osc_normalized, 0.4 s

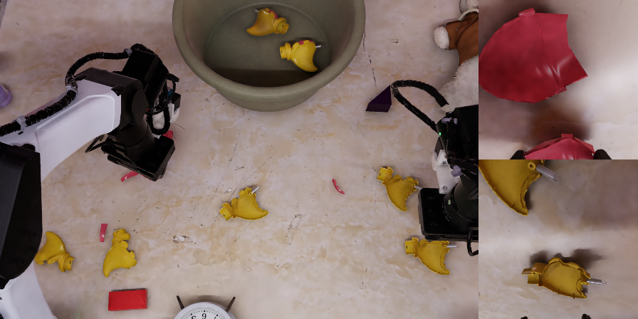R 201 -269 89, -1 0 -100, -3 -100 0, 35. L 326 197 25, -3 0 -100, -42 -91 1, 46. Camera -7 -1 850, 39 4 -92, 2 -100 -4

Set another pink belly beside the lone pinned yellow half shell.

[0.000, 0.000, 0.000, 0.000, 0.000, 0.000, 0.23, -0.348, -0.291, 0.144, -0.013, -0.016, -0.314, 0.16]
